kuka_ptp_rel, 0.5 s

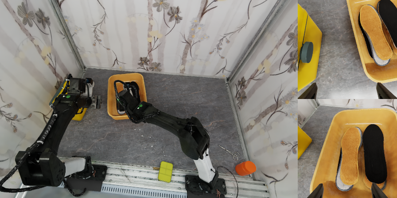R joints 58 119 102 -19 23 30, 363 151 168, 70 39 -60, 37 -91 -16, 66. L joints 3 71 62 -47 3 1, 319 319 193, 56 0 -83, 1 -100 1, 82. Camera -116 -13 892, 57 4 -82, 9 -100 2

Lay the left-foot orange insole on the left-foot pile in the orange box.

R: PTP_REL {A1 -0.01, A2 0.21, A3 0.26, A4 -0.13, A5 -0.01, A6 0.01}
R: GRIP(68.0)
L: GRIP(83.4)
